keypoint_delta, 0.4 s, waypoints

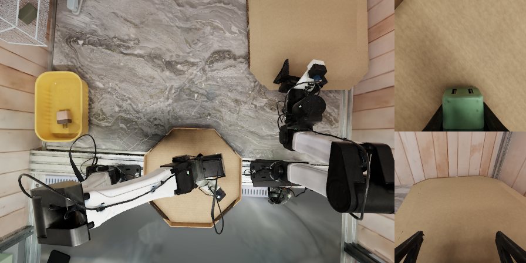R 333 632 224, 20 17 96, 98 -3 -20, 93. L 14 711 -135, 24 94 -23, -69 -1 -72, 42. Camera 739, 0 100 2, 100 0 0

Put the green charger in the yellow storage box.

R500500500 L501452500520500519484499482
